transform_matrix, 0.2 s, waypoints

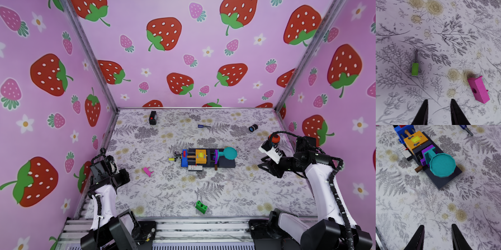R 232 -271 181, 42 52 -74, 78 -63 -1, 34. L 229 379 69, 59 -4 -81, 32 -90 28, 28. Camera -123 66 883, 64 0 -77, -1 -100 0
right matrix: 0.474 0.776 0.416 0.232 0.573 -0.631 0.524 -0.271 0.668 -0.010 -0.744 0.181; gripper: 0.034
left matrix: 0.740 0.321 0.591 0.229 0.424 -0.905 -0.040 0.379 0.522 0.281 -0.806 0.069; gripper: 0.028

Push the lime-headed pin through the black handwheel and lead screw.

right matrix: 0.474 0.776 0.416 0.232 0.573 -0.630 0.524 -0.271 0.669 -0.010 -0.743 0.181
left matrix: 0.695 0.250 0.674 0.231 0.249 -0.963 0.101 0.404 0.674 0.097 -0.732 0.062; gripper: 0.027
